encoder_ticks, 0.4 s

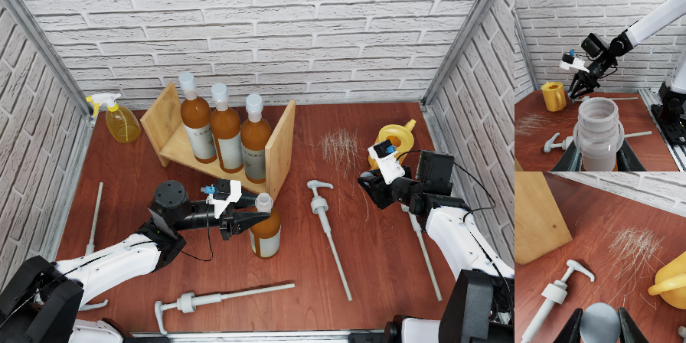R joints -11 80 46 -12 -35 -28, 372 -283 148, 66 45 -60, 53 -85 -5, 31. L joints -33 86 38 48 52 1, 252 -19 248, 8 -100 -1, -100 -8 0, 29. Camera -49 -22 892, 52 2 -86, -2 -100 -3
1923,2962,2575,1908,1645,1731,31,1674,3025,2475,2590,2640,2059,29

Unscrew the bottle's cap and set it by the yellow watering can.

1935,3030,2509,2117,1810,1872,0,1674,3025,2475,2590,2640,2059,0
